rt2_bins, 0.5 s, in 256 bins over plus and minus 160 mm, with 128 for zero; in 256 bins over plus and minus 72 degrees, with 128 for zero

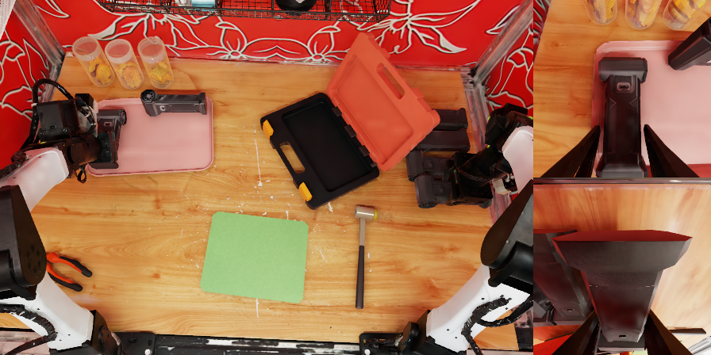R 329 -425 55, -2 11 -99, -100 4 2, 50. L 447 371 43, 57 2 -82, 5 -100 1, 60. Camera -2 -4 852, 41 -1 -91, 0 -100 2

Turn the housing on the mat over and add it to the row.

0 128 127 114 128 128 128 234 141 130 109 128 129 129 95
